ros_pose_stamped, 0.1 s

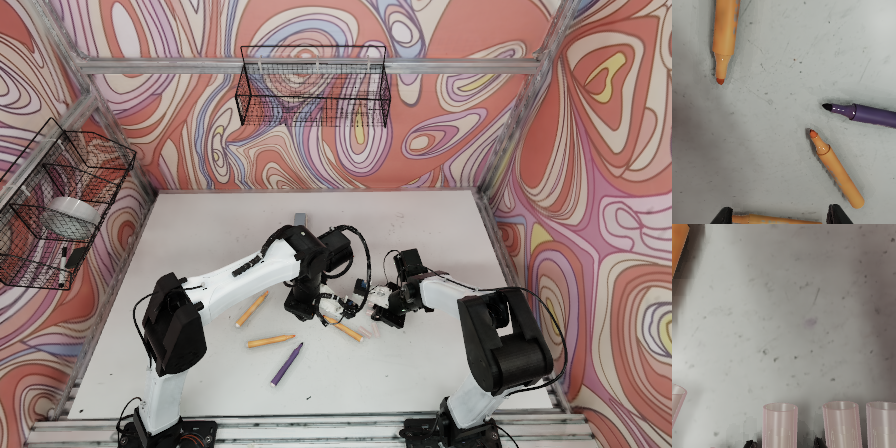R 283 -164 15, 15 47 -87, 95 -30 0, 27. L 247 13 118, 1 8 -100, -94 34 2, 42. Camera -120 -54 878, 63 -1 -77, -1 -100 0
right_pose: {position: {x: 0.2831, y: -0.1641, z: 0.0148}, orientation: {x: -0.779, y: -0.573, z: -0.205, w: 0.151}}
right_gripper: {position: 0.0270}
left_pose: {position: {x: 0.2475, y: 0.0126, z: 0.1178}, orientation: {x: -0.572, y: 0.819, z: 0.029, w: 0.024}}
left_gripper: {position: 0.0417}

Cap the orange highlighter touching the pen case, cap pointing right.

right_pose: {position: {x: 0.2831, y: -0.1640, z: 0.0149}, orientation: {x: -0.779, y: -0.573, z: -0.204, w: 0.152}}
right_gripper: {position: 0.0259}
left_pose: {position: {x: 0.2458, y: -0.0055, z: 0.1209}, orientation: {x: -0.520, y: 0.854, z: 0.004, w: -0.001}}
left_gripper: {position: 0.0429}
